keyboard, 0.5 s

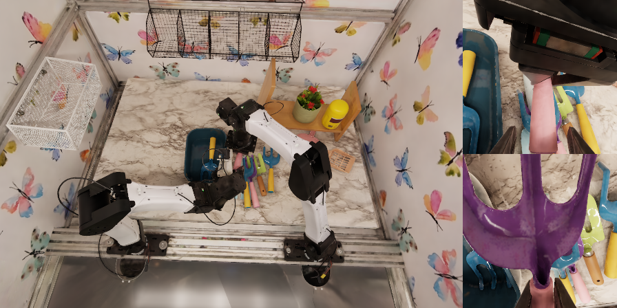R 49 792 441, 2 100 6, 97 0 -23, 20. L 31 787 368, 34 49 80, 93 -30 -21, 50. Camera 914, 2 88 48, 100 -2 0

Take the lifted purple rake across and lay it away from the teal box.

R> x6 L> d2 f3 w4 x1
